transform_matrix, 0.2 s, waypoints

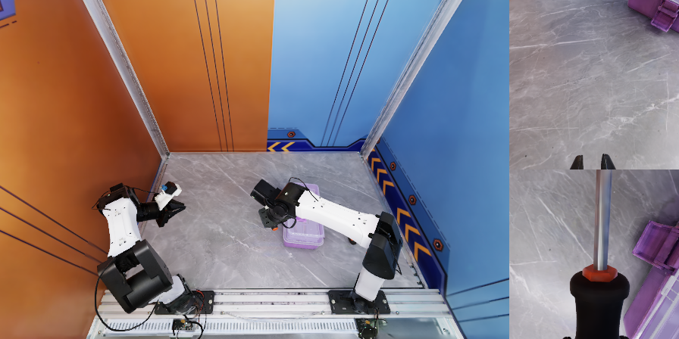R 248 -2 158, 27 11 -96, 37 -93 0, 28. L 268 327 216, 48 -66 -58, -81 -58 -1, 11. Camera -126 57 880, 65 0 -76, 0 -100 0
right matrix: 0.887 0.372 0.273 0.248 0.356 -0.928 0.107 -0.002 0.293 0.002 -0.956 0.158; gripper: 0.028
left matrix: 0.327 -0.814 0.479 0.268 -0.480 -0.580 -0.658 0.327 0.814 -0.015 -0.581 0.216; gripper: 0.011

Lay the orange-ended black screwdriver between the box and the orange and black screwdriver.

right matrix: 0.904 0.280 0.323 0.248 0.263 -0.960 0.095 -0.075 0.336 -0.001 -0.942 0.173; gripper: 0.021
left matrix: 0.325 -0.815 0.480 0.268 -0.481 -0.580 -0.658 0.327 0.814 -0.017 -0.580 0.216
